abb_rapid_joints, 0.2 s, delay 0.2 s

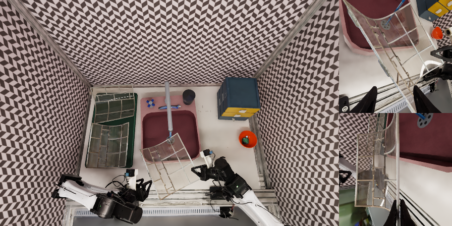R joints 36 36 28 -31 -33 46, 127 -98 168, 19 82 -53, 20 -57 -80, 2. L joints -109 39 53 -77 -43 -98, 72 146 233, 53 -53 -66, -15 -83 54, 51. Camera 89 27 1150, 35 0 -94, -1 -100 0
T_ROB_R: MoveAbsJ [36.3,36.1,28.0,-31.4,-33.3,46.2], vmax, fine, tool0;
T_ROB_R: g_MoveTo 2.0;
T_ROB_L: MoveAbsJ [-108.9,39.2,53.2,-76.6,-43.2,-98.2], vmax, fine, tool0;
T_ROB_L: g_MoveTo 51.2;

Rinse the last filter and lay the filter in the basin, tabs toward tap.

T_ROB_R: MoveAbsJ [51.2,36.6,32.9,-28.0,-7.1,66.1], vmax, fine, tool0;
T_ROB_R: g_MoveTo 0.0;
T_ROB_L: MoveAbsJ [-98.9,38.6,55.9,-74.4,-43.4,-102.5], vmax, fine, tool0;
T_ROB_L: g_MoveTo 51.7;
